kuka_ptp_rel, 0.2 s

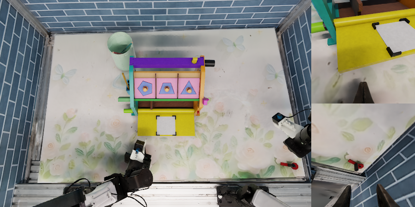R joints -29 84 65 -71 18 -65, 187 -472 135, -14 -28 -95, 58 -80 14, 39. L joints -70 93 13 36 -44 -34, 205 86 27, 83 -25 -50, -28 -96 0, 0. Camera 154 18 868, 26 2 -97, -1 -100 -2

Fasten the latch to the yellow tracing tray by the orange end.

R: PTP_REL {A1 -7.58, A2 0.72, A3 -3.67, A4 3.71, A5 -0.31, A6 -5.97}
R: GRIP(39.7)
